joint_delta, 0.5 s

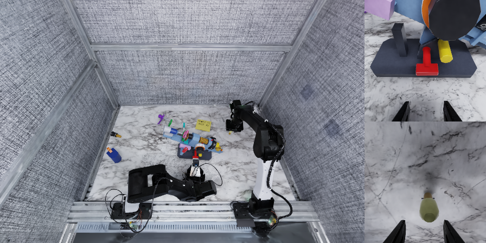R joints 5 124 101 -57 2 12, 456 -270 61, 18 -3 -98, -13 -99 1, 44. L joints -79 110 48 1 -61 -59, 209 -17 48, 91 -8 -41, -8 -100 3, 40. Camera -132 55 878, 63 0 -78, 0 -100 0

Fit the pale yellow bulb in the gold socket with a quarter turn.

R495499471564514510501 L500500500500500500499
